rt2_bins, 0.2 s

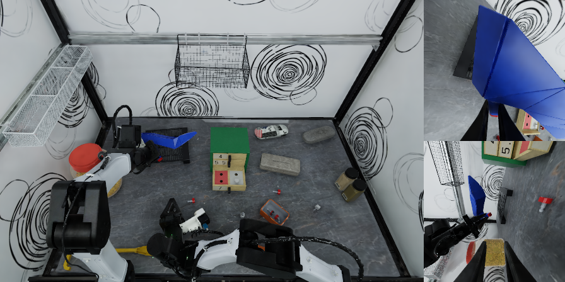R 244 181 101, 99 11 -9, -8 -12 -99, 30. L 438 268 123, 63 -21 -75, 33 -80 50, 16. Camera -117 58 861, 64 -1 -76, 0 -100 1

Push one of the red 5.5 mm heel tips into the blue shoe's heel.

0 128 128 128 128 128 128 172 149 137 136 160 83 112 255
